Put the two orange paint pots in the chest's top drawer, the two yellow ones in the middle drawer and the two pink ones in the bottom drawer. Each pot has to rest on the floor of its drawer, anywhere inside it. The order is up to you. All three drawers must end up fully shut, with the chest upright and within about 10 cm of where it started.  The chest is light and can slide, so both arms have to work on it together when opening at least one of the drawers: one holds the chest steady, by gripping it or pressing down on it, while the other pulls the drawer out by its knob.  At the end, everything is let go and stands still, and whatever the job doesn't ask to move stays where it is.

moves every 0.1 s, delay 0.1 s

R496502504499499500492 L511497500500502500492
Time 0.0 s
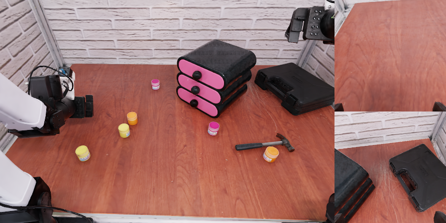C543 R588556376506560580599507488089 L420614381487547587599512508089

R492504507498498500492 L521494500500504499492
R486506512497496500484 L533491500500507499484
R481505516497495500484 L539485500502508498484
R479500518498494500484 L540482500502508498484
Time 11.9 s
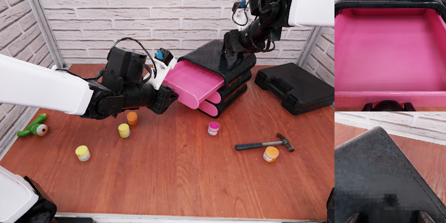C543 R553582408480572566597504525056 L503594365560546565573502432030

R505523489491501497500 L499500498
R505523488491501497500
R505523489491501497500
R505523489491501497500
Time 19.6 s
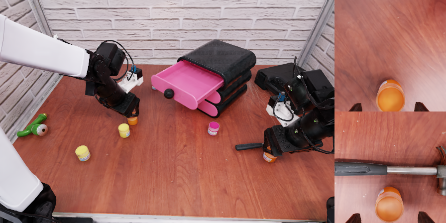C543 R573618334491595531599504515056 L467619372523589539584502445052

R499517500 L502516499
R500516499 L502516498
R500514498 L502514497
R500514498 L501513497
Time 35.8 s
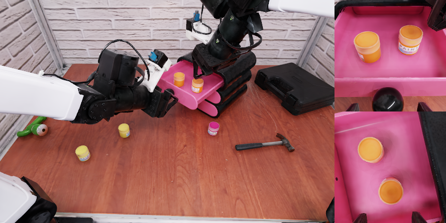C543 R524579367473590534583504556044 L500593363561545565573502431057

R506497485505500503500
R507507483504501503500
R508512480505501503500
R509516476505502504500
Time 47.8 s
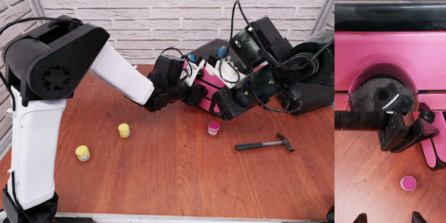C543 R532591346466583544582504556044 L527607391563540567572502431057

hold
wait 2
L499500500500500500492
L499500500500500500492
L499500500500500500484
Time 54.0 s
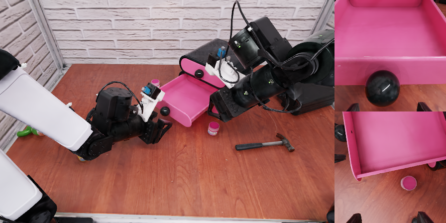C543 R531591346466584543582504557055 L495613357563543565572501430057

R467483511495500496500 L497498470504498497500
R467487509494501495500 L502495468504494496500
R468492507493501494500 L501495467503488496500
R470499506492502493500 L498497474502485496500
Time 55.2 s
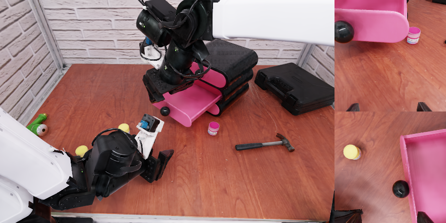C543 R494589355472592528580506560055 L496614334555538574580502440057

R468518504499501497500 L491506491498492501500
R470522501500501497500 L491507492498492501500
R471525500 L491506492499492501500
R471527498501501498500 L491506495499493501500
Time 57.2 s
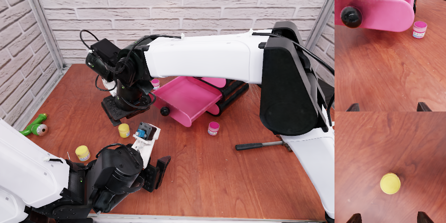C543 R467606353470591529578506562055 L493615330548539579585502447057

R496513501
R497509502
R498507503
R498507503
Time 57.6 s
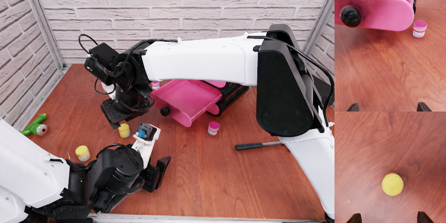C543 R466608352471591529578506562055 L493615330548540579585502447057

R498507503
R498506502
R499503501
hold
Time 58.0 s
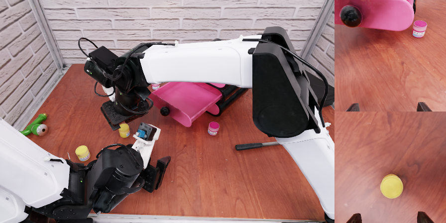C543 R466610353472591529579504561055 L493616330548540578585502447057

R499497501
R499498501
hold
hold
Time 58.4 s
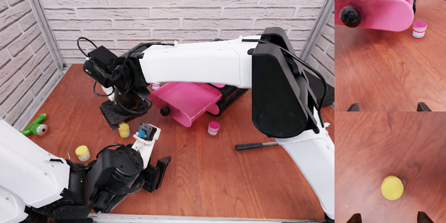C543 R466610353472591530579504561055 L494615330548539579585502447057

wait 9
R499510503
R498520506
R496524508
R497523508501500500500
R498518507
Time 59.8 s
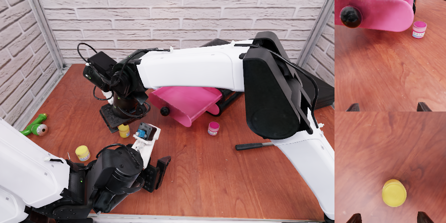C543 R464614354472591530579504561055 L494615330548539579585502447057

R499514507
R499512508
R500513507
R501515506
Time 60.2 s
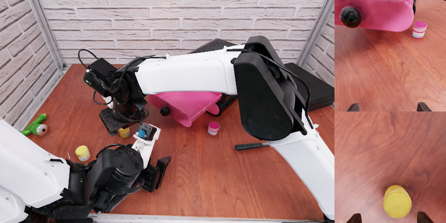C543 R463617355471591531579505561055 L494615330548539579585502447057

R501516506
R502513506
R502512506
R502510507
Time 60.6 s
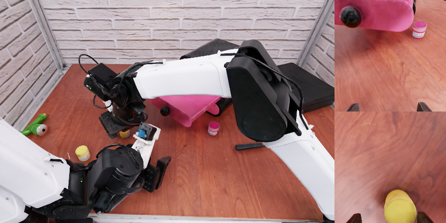C543 R462621355471591531579504561055 L494615330548539579585502447057

R502509507
R502511507
R502510507
R502509507
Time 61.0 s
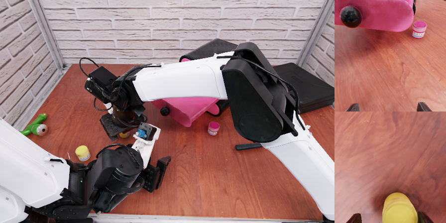C543 R462623355472591531579504561055 L494615330548539579585502447057

R502506506
R503505506
R503504505
R503503505
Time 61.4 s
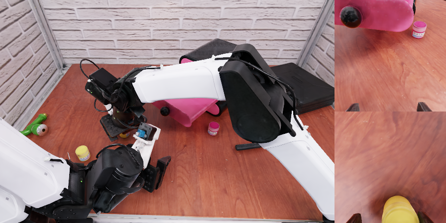C543 R461624356471591531579504561055 L494615330548539579585502447057

R503503505
R503504505
R503503504
R502503502
R501502500
R501502498
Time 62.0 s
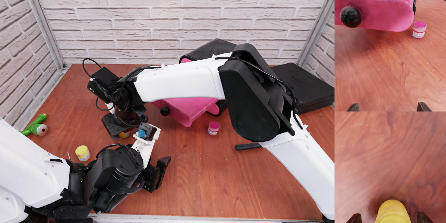C543 R462625358471591531579504561055 L494615330548539579585502447057

R500501498
R500501498
hold
hold
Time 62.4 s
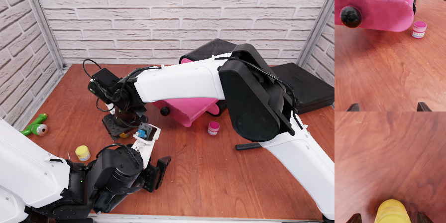C543 R462625358472591531579503561055 L494615330548539579585502447057

R500500499499500500492
R500500499499500500492
R500499499500500500484
R500499499500500499484
R500499500500500499484
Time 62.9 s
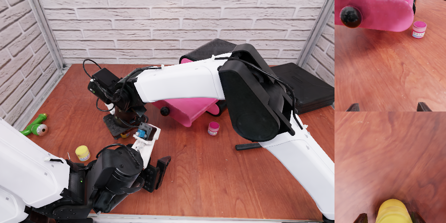C543 R462625357471591531579504562039 L494615330548539579585502447057

R501499501500500499484
R501499501500500500484
R500499500500500500484
R500499500500500500492
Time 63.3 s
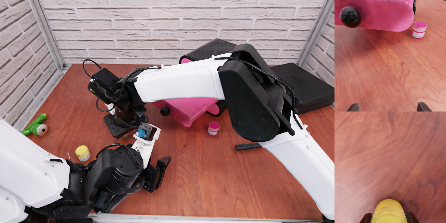C543 R462625357472591531579504562033 L494615330548539579585502447057

R500499500500500500492
R500499500500500500492
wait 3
R500488500
R501477499
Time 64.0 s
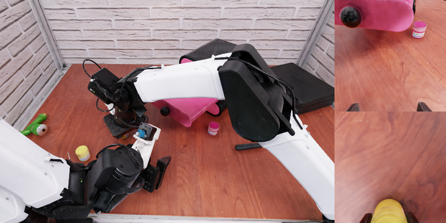C543 R463625357472591530579504562033 L494615330548539579585502447057

R501464499
R501454499
R507449500
R512446502
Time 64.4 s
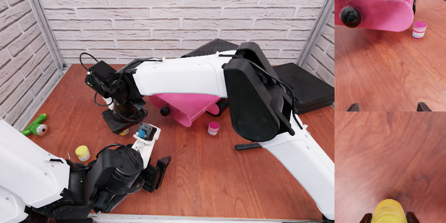C543 R463620357474592529579503562033 L494615330548539578585502447057

R521444504
R524439508502501504490
R529438511503501505490 L491499501497500502500
R531442510503501504490 L482498502494500504500
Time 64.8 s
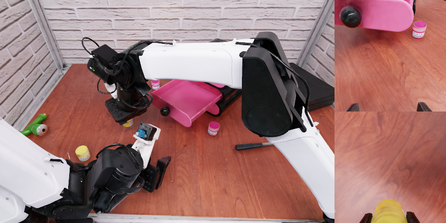C543 R469609358475592529579502561033 L494615329548540578585502447057

R534450508502500503490 L470497503490500507500
R536458507 L460504503487500511500
R539465507 L455514500482502517500
R540466508 L455519496479504520500
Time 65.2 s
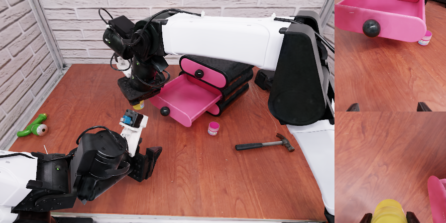C543 R479597362474592530580503560033 L486609332548542577586496449057

R540468509501499502490 L457517494477506521500
R540470509502498503490 L459515491476508521500
R541477508502498503490 L460513488476509519500
R542483509502498503490 L461510487476509518500
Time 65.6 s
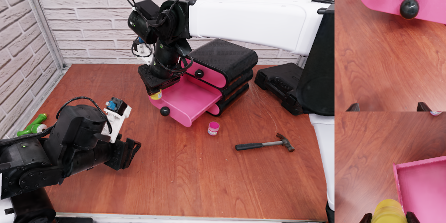C543 R492592366476593529581502559033 L472610335538561569588500452057

R539487511503498504490 L463507486476510516500
R536490512504498505490 L464503487477510514500
R531494510505498505490 L465501487477510513500
R526495509505497506490 L466499488478510512500
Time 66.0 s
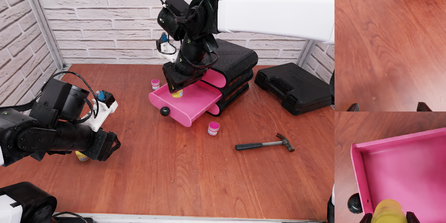C543 R507593368478594528582502558033 L458612336527580554587503451057

R518497507506497506490 L468497488480510510500
R512499506506497506490 L468496489482509509500
R506499504506497506490 L476496489486508507500
R502498504506498506490 L485495490490508505500
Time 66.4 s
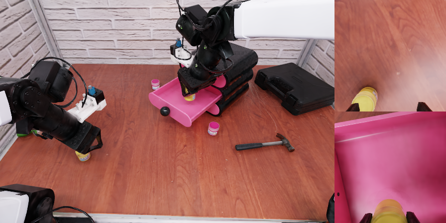C543 R516598370479594527581502558033 L446612335518591536586503449057

R500496504506498506490 L491496491493507503500
R499494505506499506490 L491496492494504502500
R499494504506499506490 L490495495494503502500
R499494504505499506490 L490494496495502502500
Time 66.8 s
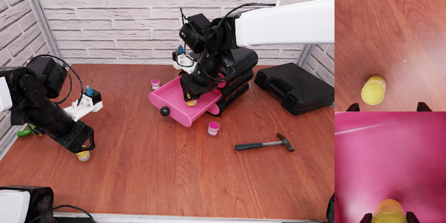C543 R517602370478594527581502559033 L442612334515595529583503444057

R499495503505500505490 L489494497495502502500
R498495503505500505490 L489494496495501502500
R498496503505500505490 L489495496495501502500
R498496503505500505490 L489494496495501502500
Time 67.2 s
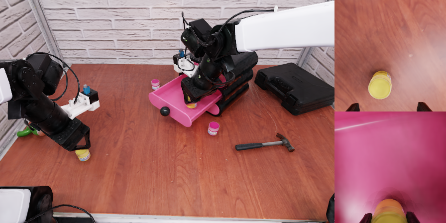C543 R518605370477593528581502559033 L439611334514596525582503443057

R498494504505500505490 L490495496496501502500
R498494504505500505490 L490495496496501502500
R498496503505500505490 L490495496496501502500
R499497502504500504490 L491495496496501502500
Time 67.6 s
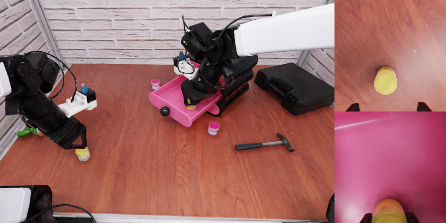C543 R517607370476593529581502559033 L437611334513597522582503443057

R499497501503499503490 L493495496497500501500
R500497500502499503490 L496495496
R500497500502500503490 L497495495
R500497500502500503490 L497495496
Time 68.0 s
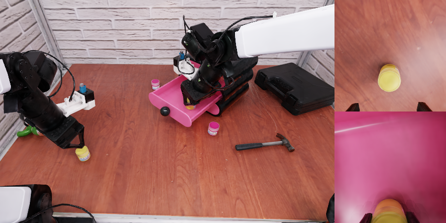C543 R517607371475592531580502559033 L435611334512597521582503443057

R501496499 L497495496
R501497499 L498496497
R501497499 L499498497
R501497499 L499500498
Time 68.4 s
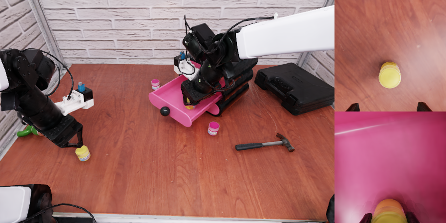C543 R517607371474591532580503559033 L435610334512597520582502443057

R501497499
R501497499
R500497499
R500497500
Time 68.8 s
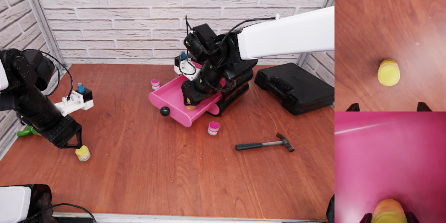C543 R517607371473591532580503559033 L435610333512597519582502443057

R500497500
R500497500
R499497500
R499498501
hold
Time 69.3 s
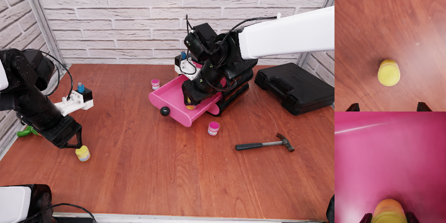C543 R517606370473591532580503559033 L435610333512597519582502443057

hold
hold
R499499501500500500514 L501506502
R499499501500500500512 L502511502
R499499501500500500509 L502518503
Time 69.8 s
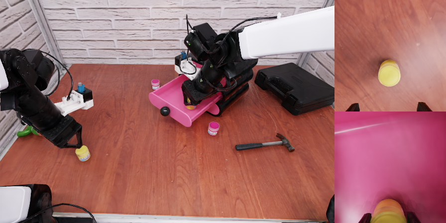C543 R517606370473591532580503559039 L435610334511597520582502443057

L503526501
R501489499 L503525500
R502479498 L503519500
R504471495 L503513502
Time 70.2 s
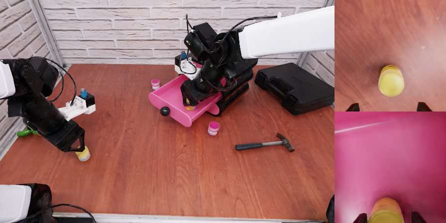C543 R517605370473591531580503559043 L435615335511597519582502443057

R506467493 L504512500
R510472489 L504513498
R512480487 L504514496
R519489481 L504514496
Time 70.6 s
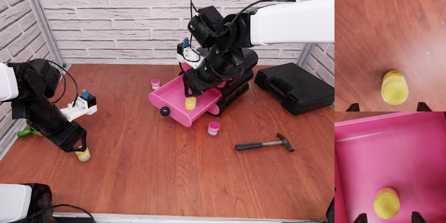C543 R519595369472590533580503559043 L435617336511597521582503443057

R524493478 L504514496
R529504474 L504514496
R529512473498499498500 L504514496
R524518478497499498500 L504514496
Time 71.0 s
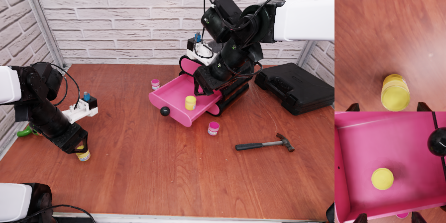C543 R526591362472590534581503559043 L435619337511597521582503443057

R516517484 L504514496
R509513491 L504514496
R507511493 L504514495
R506509495 L504514495
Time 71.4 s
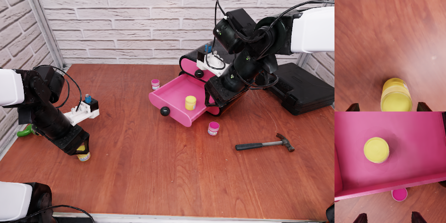C543 R531595356473591531581504559043 L435621337511597521582503443057

R507509495 L504514495
R507509495 L504514495
R507509494 L504514495
R506509494 L504512495
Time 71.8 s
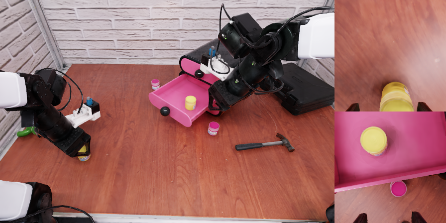C543 R534597355473591531581504559043 L435624337511597521582503443057

R506509494 L504509495
R505508495 L504508494
R505508496 L504507494
R505508496 L504507493
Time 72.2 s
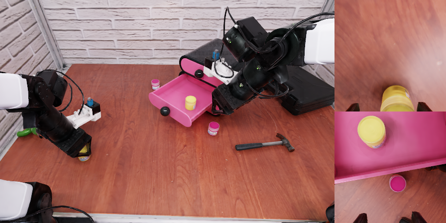C543 R536598353473591532581504559043 L435624338511597522582503443057

R505508496 L503507493
R504507497 L502507493
R502506498 L501504496
R501505499 L501502498
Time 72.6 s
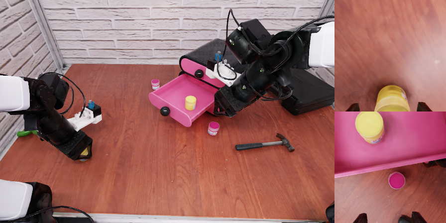C543 R537598352473591532581504559043 L436626336511597520582502443057

R501506499
R501506499
R501506499
R500505499
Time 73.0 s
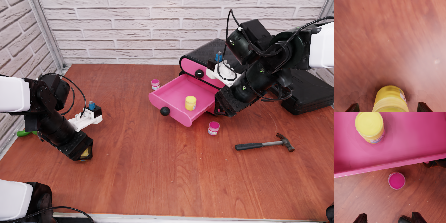C543 R537599352473591532581504559043 L436626336511597520582502443057

R500502500
hold
hold
hold
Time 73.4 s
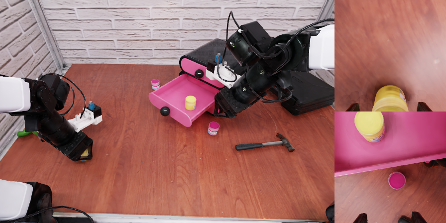C543 R537599352473591532580504559043 L436626336511597520582502443057

hold
L500500500500501500492
L500499500500501500492
L500500500500501500484
L500499500500501500484
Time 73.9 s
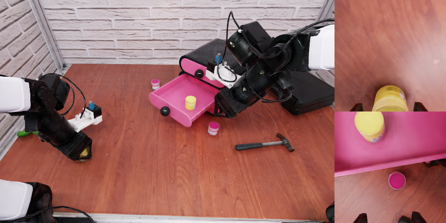C543 R537599352473591532580504559043 L436626336511597520582502443047

L500500500500500500484
L500499500500500500484
L500499500500500500484
L500500500500500500484
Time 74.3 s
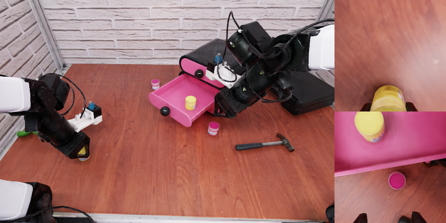C543 R537599352473591532580504559043 L436626336511597520582502443033

L500500500500500500492
L500500500500500500492
L501489501500500500492
L502478502
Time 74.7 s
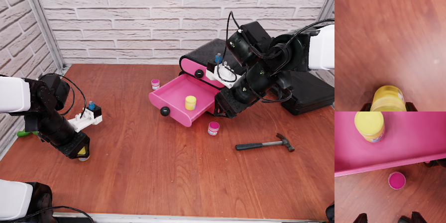C543 R537599352473591532580504559043 L436626336511597520582502443033

L507465506
L511456513
L516457515501500500490
L519462514
